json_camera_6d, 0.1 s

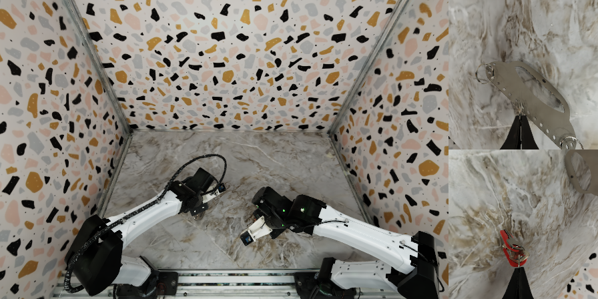R 124 247 742, -27 35 90, -54 -83 16, 2. L -101 197 844, 4 24 97, 40 88 -24, 3. Camera 875, 2 -64 -76
{"right": {"position": [0.124, 0.247, 0.742], "rotation": [-0.800, 0.436, -0.413, -0.535, -0.829, 0.162], "gripper": 0.002}, "left": {"position": [-0.101, 0.197, 0.844], "rotation": [0.914, -0.401, 0.065, 0.405, 0.883, -0.237], "gripper": 0.003}}

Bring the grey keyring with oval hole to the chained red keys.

{"right": {"position": [0.123, 0.247, 0.742], "rotation": [-0.801, 0.434, -0.413, -0.533, -0.830, 0.163], "gripper": 0.000}, "left": {"position": [-0.096, 0.173, 0.816], "rotation": [0.915, -0.394, 0.089, 0.403, 0.882, -0.244], "gripper": 0.000}}
